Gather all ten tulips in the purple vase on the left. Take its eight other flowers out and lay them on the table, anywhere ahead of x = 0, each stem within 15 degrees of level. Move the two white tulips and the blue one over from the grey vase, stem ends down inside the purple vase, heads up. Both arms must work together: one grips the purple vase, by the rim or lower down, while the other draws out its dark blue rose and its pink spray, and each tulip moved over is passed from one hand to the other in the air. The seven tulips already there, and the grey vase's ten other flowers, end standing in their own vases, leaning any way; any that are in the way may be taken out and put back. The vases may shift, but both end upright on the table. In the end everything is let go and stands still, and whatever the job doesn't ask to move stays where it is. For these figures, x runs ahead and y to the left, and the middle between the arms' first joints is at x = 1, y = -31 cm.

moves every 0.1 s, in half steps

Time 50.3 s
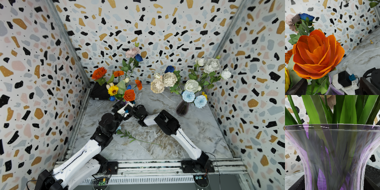C550 R461685393422468554557500582075 L481648360542498591577554466073

L513434531516500490500
L513444531514500493500
L511454524512500493500
L507454521511500494500
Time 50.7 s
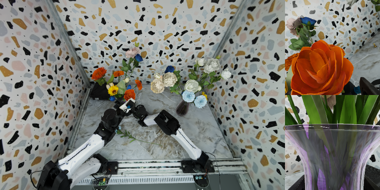C550 R461685393422468554557500582075 L484645365542496591577554467073

L506456517511502494500
L506456517511502494500
L507460514511502494500
L507462514509502495500
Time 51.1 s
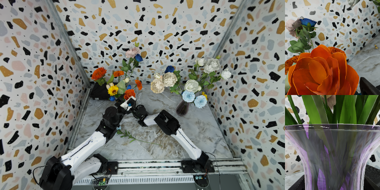C550 R461685393422468554557500582075 L485644368542495591577554467073

L506462511509500495500
L503460508509500495500
L501464504509500495500
L501464502509500495500
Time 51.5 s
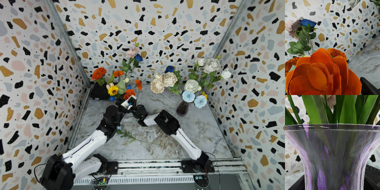C550 R461685393422468554557500582075 L486644369542495591577554467073

L500466500509500495500
L498468501509500495500
L500468500509500495500
L500472500507500495500
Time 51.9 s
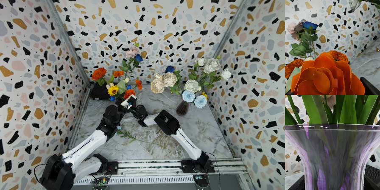C550 R461685393422468554557500582075 L486641369542492590578554468073

L500480500
L500492500
hold
L501504502
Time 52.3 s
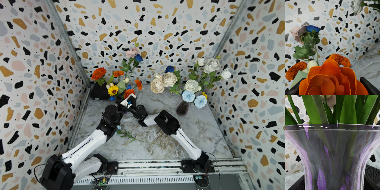C550 R461685393422468554557500582075 L486639369542490590579553469073

hold
hold
hold
L500500500500500500495
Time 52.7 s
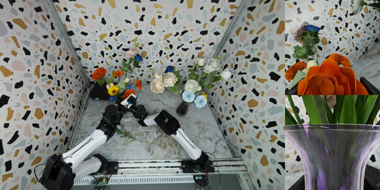C550 R461685393422468554557500582075 L486639370542490590579553469072

L500500500500500500495
L500500500500500500490
L500500500500500500490
L501500502500500500490
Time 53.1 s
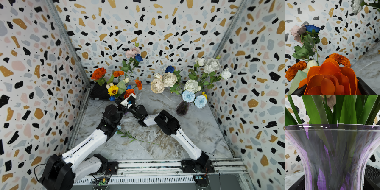C550 R461685393422468554557500582075 L485639370542490590579553469060

L501502502500500500490
L503502501498500501490
L502502499498502501490
L502502499498502501495
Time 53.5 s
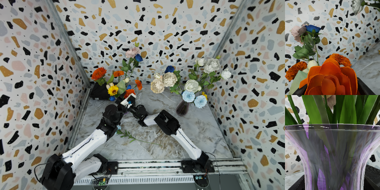C550 R461685393422468554557500582075 L486639370542490590579553469058

L502502499498500501495
L497478510494498496495
L492454520488496491505
L491420510490496491500
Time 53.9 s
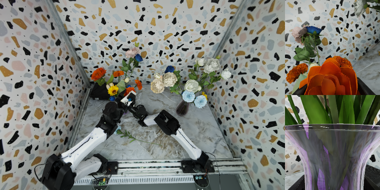C550 R461685393422468554557500582075 L486634371541492591580551468058

L491400493493498492500
L501402455503502497500
L511412424510506503500
L513434406515508507500
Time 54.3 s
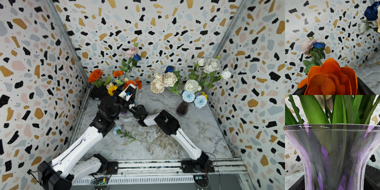C550 R461685393422468554557500582075 L488618365544488589580550467058

L511452411517508511500
L507468425517504513500
L510480428518504515500
L511486424520506514500
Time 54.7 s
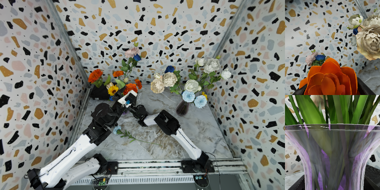C550 R461685393422468554557500582075 L490609351551480584576557468058

L508490423520506514500
L508474423518502508500
L510454426517498505500
L506424445508490497500
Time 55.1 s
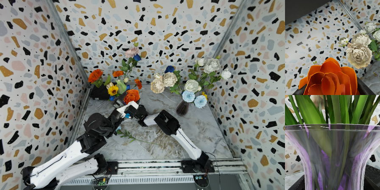C550 R461685393422468554557500582075 L494602336557472577573562469058

L493392464500482487500
L485380482494474483500
L484392491490470484500
L490410489485470486500
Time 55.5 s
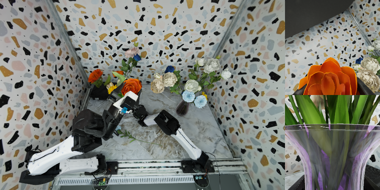C550 R461685393422468554557500582075 L494578329549464579582551473058

L495418485481472488500
L510448473469478492500
L523474464461484493500
L518506474467486501500
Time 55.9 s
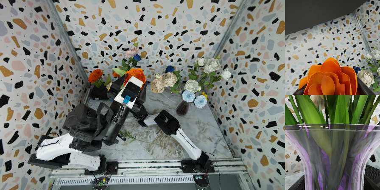C550 R461685393422468554557500582075 L500565322544470585587538468058

L506538494463484503500
L490554508460482502500
L472560516461482493500
L466572525463484492500
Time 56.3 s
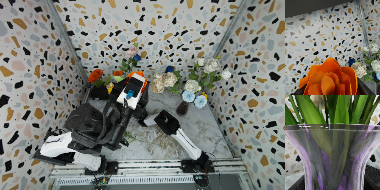C550 R461685393422468554557500582075 L499569322538484591590528468058

L467582531466484495500
L463580532468484494500
L460576531469486492500
L460578529471486491500
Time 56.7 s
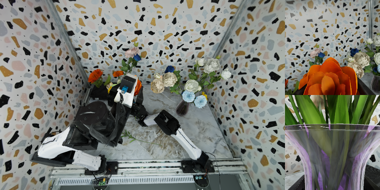C550 R461685393422468554557500582075 L494578326530496595594518471058

L458580530471486491500
L458584530469486492500
L454586531467486491500
L453592534464486489500
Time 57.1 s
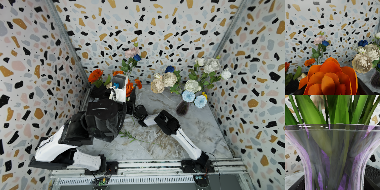C550 R461685393422468554557500582075 L486587332522507597597506477058

L468580524470492494500
L470582523468492494500
L466584525467492491500
L463578526469490490500
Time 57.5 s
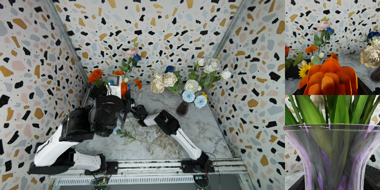C550 R461685393422468554557500582075 L481596337517520596599497484058

L463584526467490491500
L463588526464492489500
L468584524467492491500
L470586522466494489500
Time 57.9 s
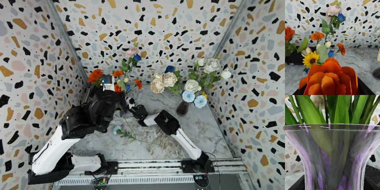C550 R461685393422468554557500582075 L473606343511534594599487493058

L470586522464494488500
L471580521466494489500
L471582519466494487500
L470588517463494486500
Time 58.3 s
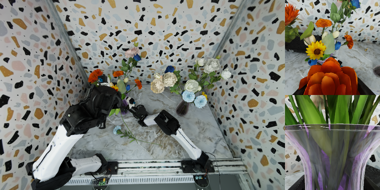C550 R461685393422468554557500582075 L467616347508547588598479503058

L471580513466494489500
L469580509467494486500
L468586505466494487500
L465584504466494489500
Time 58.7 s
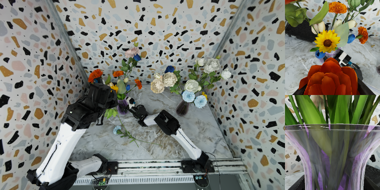C550 R461685393422468554557500582075 L460627351505560580595473514058

L465582502466494487500
L465584502465494485500
L465584502466494487500
L467590501464496488500
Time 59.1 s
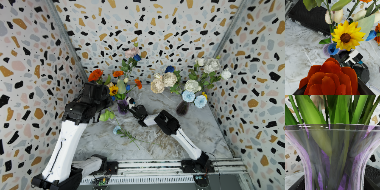C550 R461685393422468554557500582075 L452636352505570571591467526058

L465592504462496488500
L467586501464496489500
L467588501464496489500
L463590498462494488500
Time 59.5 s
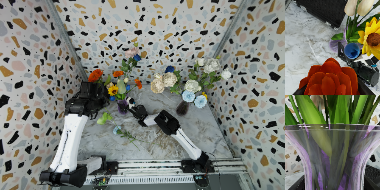C550 R461685393422468554557500582075 L445647355505580560586466538058

L465584498464494489500
L463588498464494488500
L463590496461494486500
L462584495464494488500
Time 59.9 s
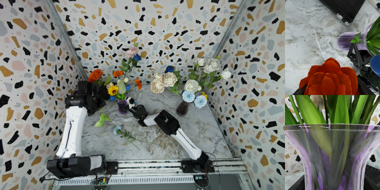C550 R461685393422468554557500582075 L437657358507588548580467549058

L462588495463494486500
L462588490461494486500
L464582489463494486500
L464586489461494486500
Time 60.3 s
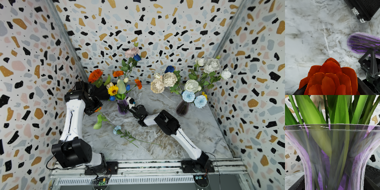C550 R461685393422468554557500582075 L430668360511593534575470559058

L464584488462492484500
L466576487465492485500
L466576489465490485500
L468574493465490485500
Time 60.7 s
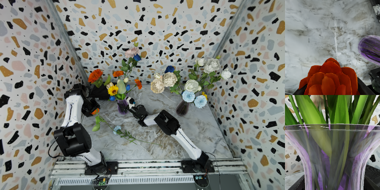C550 R461685393422468554557500582075 L423680362515597520568475569058

L468568494467490486500
L476570504471486489500
L486572514474480492500
L490576525476476494500
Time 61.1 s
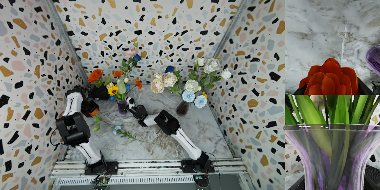C550 R461685393422468554557500582075 L418691365519598510561480577058

L493556517482480498500
L497556520485478501500
L502558523489476504500
L506570530489474504500
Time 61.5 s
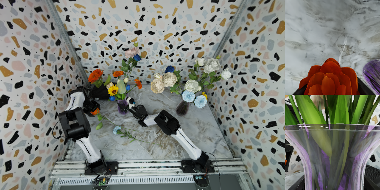C550 R461685393422468554557500582075 L417699372519598510552482583058

L506578517489480504500
L503576501488486502500
L502568487488490502500
L502562482488494502500
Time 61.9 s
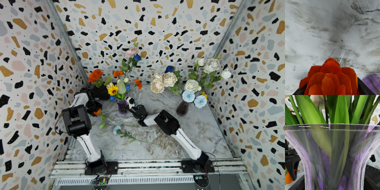C550 R461685393422468554557500582075 L417707377517598512547482586058

L503548478485496501500
L504544475485496501500
L505542473485498501500
L506544468485498499500
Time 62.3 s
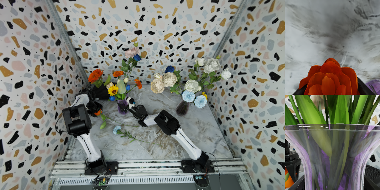C550 R461685393422468554557500582075 L417711378516598512545482587058

L507546468485500499500
L507546468485500499500
L507544468485500499500
L506540468485500499500
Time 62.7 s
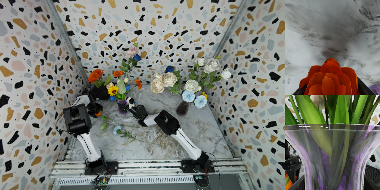C550 R461685393422468554557500582075 L417714378516598512545482587058

L507534466483500500500
L509530465483500500500
L508526463483500500500
L508526463482500498500
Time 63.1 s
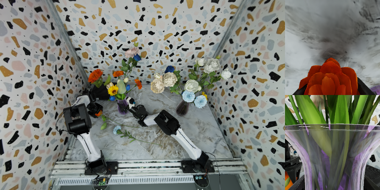C550 R461685393422468554557500582075 L417715378516598513545482587058

L508526463482500498500
L507522468485500499500
L508514474489500498500
L505506483493500498500
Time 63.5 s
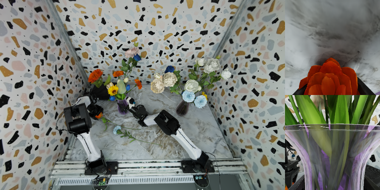C550 R461685393422468554557500582075 L417718374516598507545486588058

L502500493
hold
hold
hold
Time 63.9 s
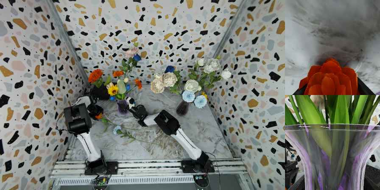C550 R461685393422468554557500582075 L418718374517598506545487588058

hold
hold
L501500502500500500520
L501500502500500500520
L499500503500500500512
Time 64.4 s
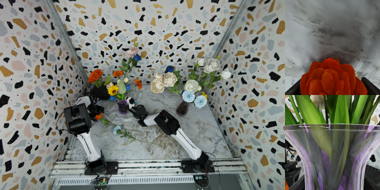C550 R461685393422468554557500582075 L418718373517598505545487588077

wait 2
L499498504
L499496504
L499496504
L499496504
L499496504
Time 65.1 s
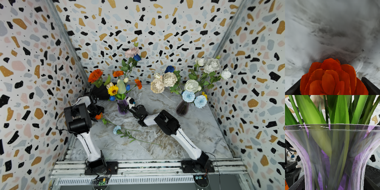C550 R461685393422468554557500582075 L418718373517598505545488588077

L499498503
hold
L498474501
L496448499
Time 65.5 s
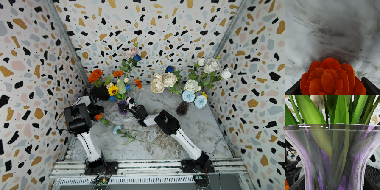C550 R461685393422468554557500582075 L417717374517598505545488588077

L497414492506504506500
L504390482510508511500
L517392464518516519500
L524398461525524527500
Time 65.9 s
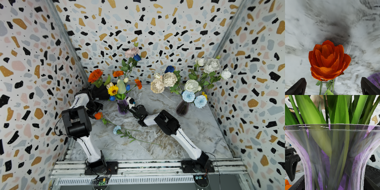C550 R461685393422468554557500582075 L419703372512599510549485586077

L529422456529528532500
L528444454527530535500
L522454460531530538500
L519452470533530539500
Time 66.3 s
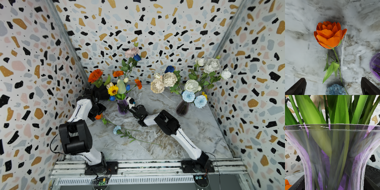C550 R461685393422468554557500582075 L426694363500598520563484576077

L517448475538528540500
L515444478538528540500
L515446478538528540500
L515446478538528540500
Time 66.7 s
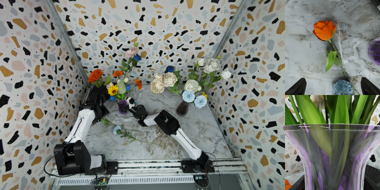C550 R461685393422468554557500582075 L431687356488592537577485562077

L518448479536526542500
L521448482536526542500
L526450489536526542500
L530452494536524540500
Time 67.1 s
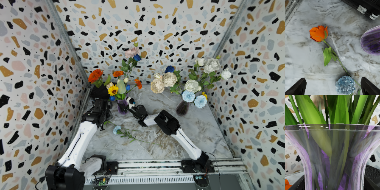C550 R461685393422468554557500582075 L438680351481582553589491546077

L534454500534522541500
L539454507535520543500
L544456516535520543500
L547458519536518542500
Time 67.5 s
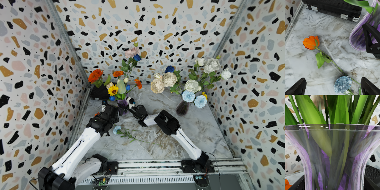C550 R461685393422468554557500582075 L448676351477571567596505528077

L549456523538516541500
L552458526536516540500
L553458528536516540500
L554456527538518540500
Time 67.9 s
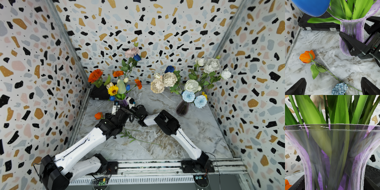C550 R461685393422468554557500582075 L460672353475557579597521515077

L558454526538518540500
L560452525537518538500
L564452524537520538500
L563452522536520536500
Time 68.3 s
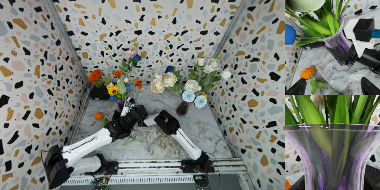C550 R461685393422468554557500582075 L472669356479541589592539504077

L563450522536520536500
L565450521536520534500
L563450522533518533500
L561448523532518531500
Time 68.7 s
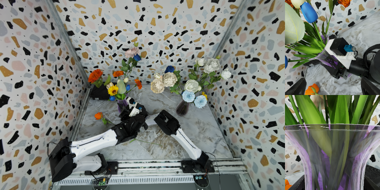C550 R461685393422468554557500582075 L483665359485526595582557497077

L556444533530514530500
L552444539530512530500
L544440557527506528500
L538434569528500526500
